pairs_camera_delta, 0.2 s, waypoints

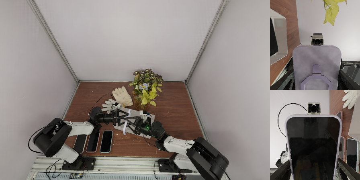R -41 203 724, -92 -27 29, 4 66 75, 77. L -54 179 746, 100 -2 0, -1 -66 -75, 76. Camera 880, -2 -65 -76

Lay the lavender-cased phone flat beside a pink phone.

R: position x=+0 y=+0 z=+0 grip=-41 | L: position x=+0 y=+0 z=+0 grip=-41
